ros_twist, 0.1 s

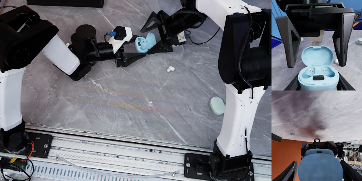R 357 -52 108, -21 76 -62, -93 -34 -11, 77. L 350 -28 79, 34 -94 -8, -93 -33 -13, 58. Camera -99 -70 701, 42 5 -91, 13 -99 0

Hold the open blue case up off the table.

right_twist: {linear: {x: 0.003, y: -0.011, z: 0.013}, angular: {x: 0.00, y: 0.00, z: 0.00}}
right_gripper: {position: 0.077}
left_twist: {linear: {x: 0.000, y: 0.000, z: 0.000}, angular: {x: 0.00, y: 0.00, z: 0.00}}
left_gripper: {position: 0.046}
